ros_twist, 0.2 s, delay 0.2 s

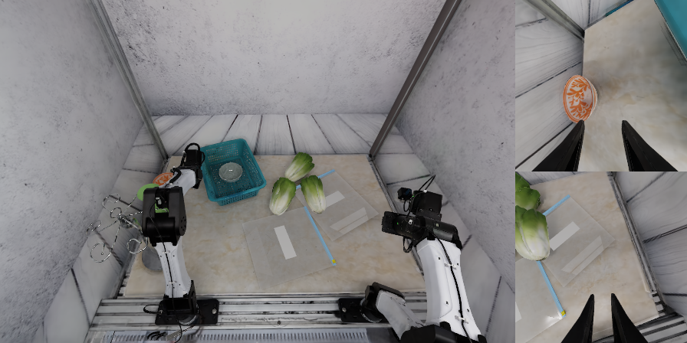R 231 -384 195, 55 -15 -82, -26 -97 0, 24. L 501 403 97, 46 51 -72, 4 -83 -56, 47. Camera -134 73 878, 66 -1 -75, -1 -100 0

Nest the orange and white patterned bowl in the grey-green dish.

right_twist: {linear: {x: 0.000, y: 0.000, z: 0.000}, angular: {x: 0.00, y: 0.00, z: 0.00}}
right_gripper: {position: 0.024}
left_twist: {linear: {x: 0.005, y: 0.021, z: -0.019}, angular: {x: 0.10, y: 0.05, z: -0.07}}
left_gripper: {position: 0.048}
